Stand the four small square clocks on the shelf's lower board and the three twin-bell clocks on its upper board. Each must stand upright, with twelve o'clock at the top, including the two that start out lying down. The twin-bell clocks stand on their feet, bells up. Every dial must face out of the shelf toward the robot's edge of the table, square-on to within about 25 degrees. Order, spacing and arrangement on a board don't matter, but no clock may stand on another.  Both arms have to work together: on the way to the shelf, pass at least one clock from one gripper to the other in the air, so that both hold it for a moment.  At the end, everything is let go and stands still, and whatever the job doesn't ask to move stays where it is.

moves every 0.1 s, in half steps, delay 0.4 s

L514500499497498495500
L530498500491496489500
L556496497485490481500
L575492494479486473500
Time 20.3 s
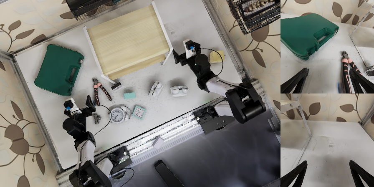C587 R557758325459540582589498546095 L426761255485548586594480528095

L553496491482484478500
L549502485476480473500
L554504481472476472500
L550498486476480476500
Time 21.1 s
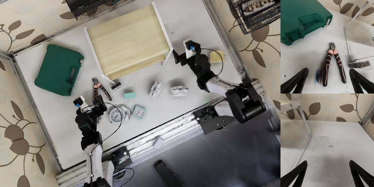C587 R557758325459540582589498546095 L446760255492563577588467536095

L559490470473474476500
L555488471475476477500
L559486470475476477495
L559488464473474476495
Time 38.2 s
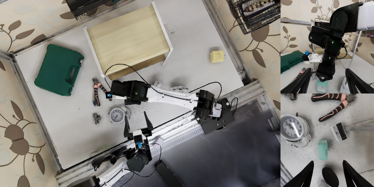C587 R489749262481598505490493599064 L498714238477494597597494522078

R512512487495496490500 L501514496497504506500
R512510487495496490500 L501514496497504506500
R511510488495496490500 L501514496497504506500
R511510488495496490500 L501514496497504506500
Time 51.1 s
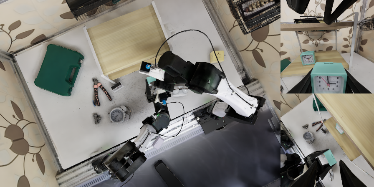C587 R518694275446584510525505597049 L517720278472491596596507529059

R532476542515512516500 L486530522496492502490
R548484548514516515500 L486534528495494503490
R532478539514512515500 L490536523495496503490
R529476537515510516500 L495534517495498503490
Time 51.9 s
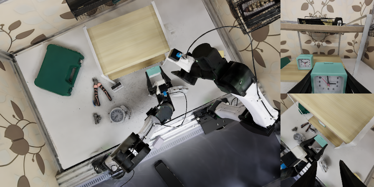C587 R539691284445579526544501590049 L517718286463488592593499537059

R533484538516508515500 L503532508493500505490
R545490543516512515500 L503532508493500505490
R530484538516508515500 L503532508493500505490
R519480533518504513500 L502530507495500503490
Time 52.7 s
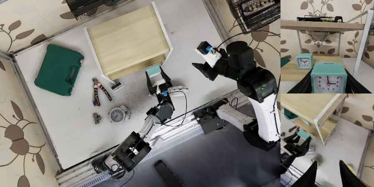C587 R560691292447573543560497580049 L517721287463489592593500537059

R497484527513498509500
R496486526512498508500
R496484526512498508500
R499484528512498508500
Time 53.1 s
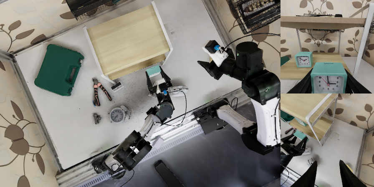C587 R565691294447570548564496576049 L517722287463490592593500537059

R500484527512498508500
R499484526512498508500
R493484523512496508500
R488484522510496507500
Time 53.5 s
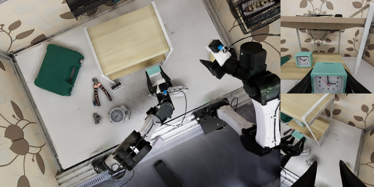C587 R568691295448569550566496575049 L517722287463490592593500537059

R486484522510496507500
R486484522510496507500
R486484522510496507500
R487486521509496505500
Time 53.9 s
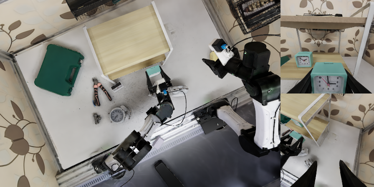C587 R569691296448568551567496574049 L517722287463490592593501537059

R487484521509496505500
R487484521509496505500
R487484521509496505500
R487486521509496505500
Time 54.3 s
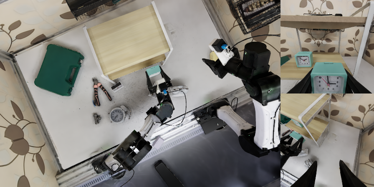C587 R569691296448568551567496574049 L517722287463490592593501537059

R487486521509496505500
R488488519509496505500
R490490518507496504500
R490490518506498503500
R491490516506498503500
R491490516506498503500
R492492517506498503500
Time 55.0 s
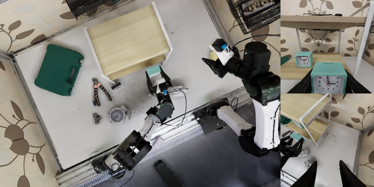C587 R569691296447567552566495575049 L517722287463490593593501537059

R491492516506498503500
R491490516506498503500
R491490516506498503500
R491492516506498503500
R491490516506498503500
R491490516506498503500
R492492517506498503500
R492492517504500504500
R491490516506498503500 L492502517
R491492516504498504500 L485504535
R491492516506498503500 L478504558497500500490
R491492516504498504500 L477502573
R491490516504498504500 L481498575
R491492516506498503500 L485502570
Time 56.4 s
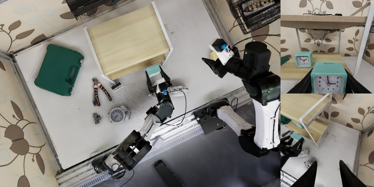C587 R569691296447567552566495575049 L516723289463490592593502537059

R491492516506498503500 L491506561
R491492516506498503500 L494504554
R491492516506498503500 L498500544
R491492516506498503500 L496498537
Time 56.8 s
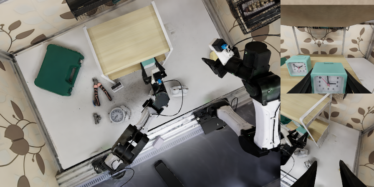C587 R569691296446567552566495575049 L510724300461491592592502539059

R492494515 L499502528
R495496512 L500504521
R497498506 L502500513
L503500508
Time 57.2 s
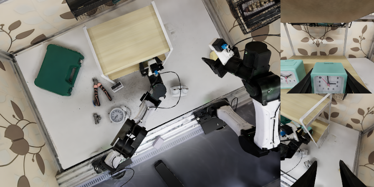C587 R568690297446565553566494575049 L508727308463492592593503538059

L503500505501500499520
L502500504501500499520
L503500503501500499518
L503496503
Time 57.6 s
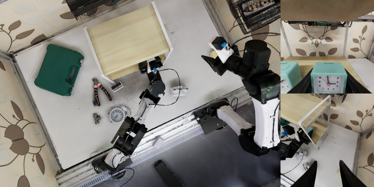C587 R568690299446565554566493575049 L508727310464492593593502537059

L500496503
L500494503
L500494503
L508498483
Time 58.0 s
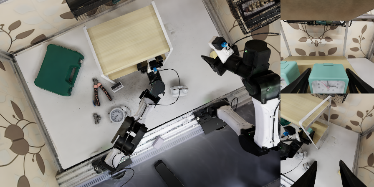C587 R568690299445564553566493575049 L508728310464492593593502536078

L516500464
L525502436
L532502416
L534498402494500497500
L523484400491504495500
L508468416494502492500
L519468425495504488500
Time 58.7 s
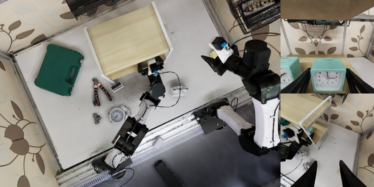C587 R568690299445564553566494575049 L511731304466492594594502534078

L536482433494508486500
L551502428489512488500
L539504441491508492500
L538500446492506491509
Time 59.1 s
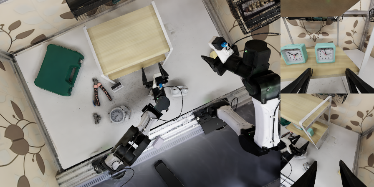C587 R568690299445564553566494575049 L516731291471497596596503529078

L539500444492506491509
L549502436492508491505
L538496446494504492500
L537500447494504492506
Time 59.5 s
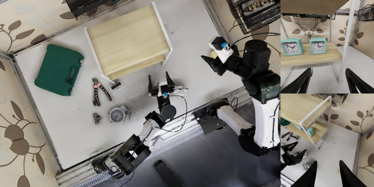C587 R568690299445564553566494575049 L526735282480504598598502519082

L537502447492504491506
L545502441494506489500
L537494450495504490500
L538494451495506490500
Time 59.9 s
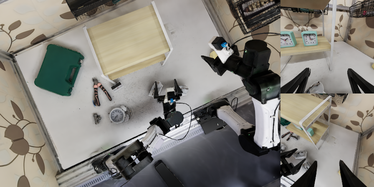C587 R568690298445565553566494575049 L535738274488510599599501512089

L540496452494506489500
L548498449494506486500
L546492455495506488500
L542492462495506488500
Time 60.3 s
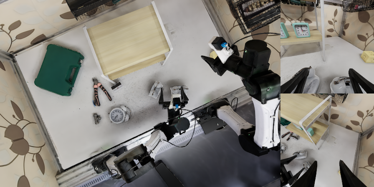C587 R568690298445565553566494575049 L543743267496516599600499505092

L532498470495504490500
L531502474494504492500
L533502476495504493500
L529504480496504496500
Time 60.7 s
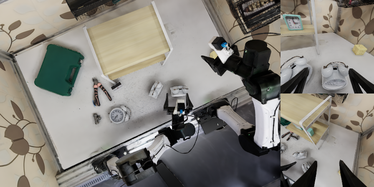C587 R568690298445565553566494575049 L550746260502521598600495499092

L519504485
L512506492
L507506498
L506506503500496500500
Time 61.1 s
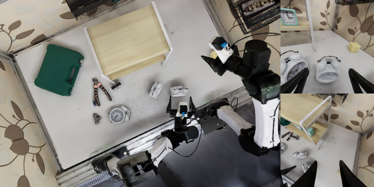C587 R568690298445565553566494575049 L554747257506524597600492496092

L506506505501496501500
L506504508
L505500507
L503494505
